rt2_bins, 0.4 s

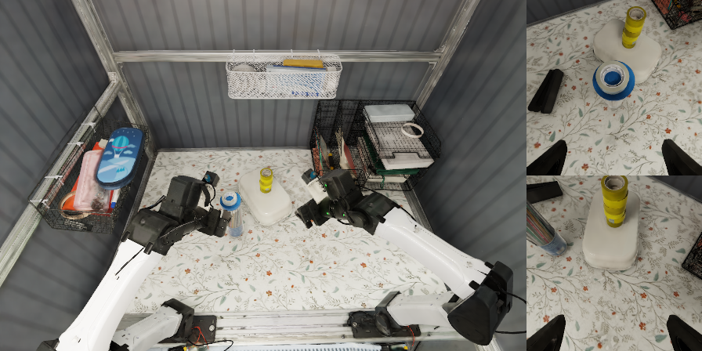R 293 -89 216, 54 39 -74, 59 -81 0, 89. L 243 194 268, 60 -27 -75, -41 -91 0, 88. Camera -133 62 889, 63 -1 -77, -2 -100 0

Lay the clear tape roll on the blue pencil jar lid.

0 128 128 128 128 128 128 0 128 128 128 128 128 128 0
